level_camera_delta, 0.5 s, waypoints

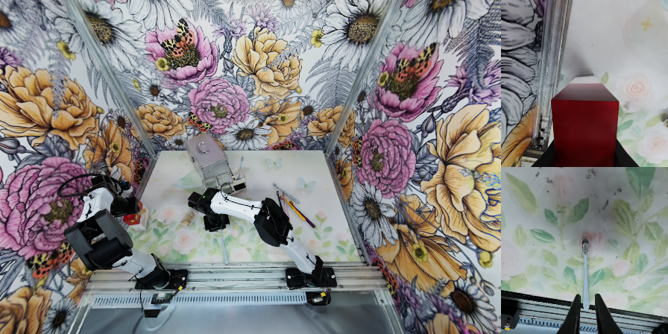R -137 826 335, 3 100 -5, 96 -2 29, 18. L -535 786 401, -4 97 23, 98 -1 22, 41. Camera 902, 0 76 65, 100 0 0

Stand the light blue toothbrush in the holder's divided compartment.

R497526501501500500499 L500500500500499501534
